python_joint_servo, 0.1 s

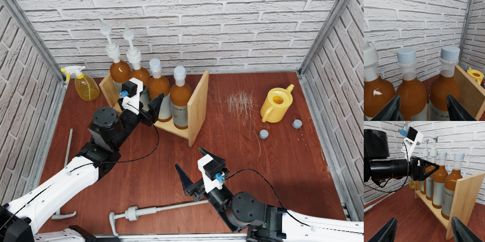R joints 76 53 28 28 39 -2, 188 -32 300, 82 58 3, 58 -82 0, 70. L joints -28 78 50 28 3 1, 396 79 324, 85 -53 -1, -53 -85 -1, 59. Camera -49 -22 892, 52 2 -86, -2 -100 -3
right.servo_j([1.322, 0.922, 0.482, 0.493, 0.687, -0.039])
right.gripper.move(0.070)
left.servo_j([-0.493, 1.368, 0.877, 0.490, 0.060, 0.010])
left.gripper.move(0.059)

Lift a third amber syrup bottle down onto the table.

right.gripper.move(0.071)
left.servo_j([-0.559, 1.375, 0.892, 0.484, -0.013, 0.010])
left.gripper.move(0.060)
